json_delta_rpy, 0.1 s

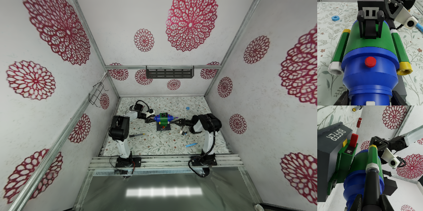R 308 -98 105, 8 100 0, -34 3 94, 21. L 350 96 110, 3 -91 -42, -100 -3 0, 51. Camera -137 65 878, 65 -1 -76, -2 -100 0

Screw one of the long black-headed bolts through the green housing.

{"right": {"position": {"x": -0.3, "y": 1.2, "z": 0.1}, "rotation": {"roll": 0.5, "pitch": 8.0, "yaw": 0.0}, "grip": 0.16}, "left": {"grip": 0.11}}
